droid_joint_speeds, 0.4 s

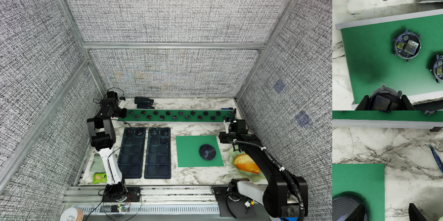R joints 0 67 43 -33 0 1, 297 -304 115, 55 0 -83, 0 -100 0, 52. L joints 12 125 102 -48 8 19, 496 380 75, 35 -7 -93, -16 -99 1, 36. Camera -131 69 885, 64 -1 -77, -1 -100 1

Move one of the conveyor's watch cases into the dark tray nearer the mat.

[0.00, 0.00, 0.00, 0.00, 0.00, 0.00, 0.44, -0.45, -0.68, -0.98, 0.29, -0.01, -0.02, 0.73]
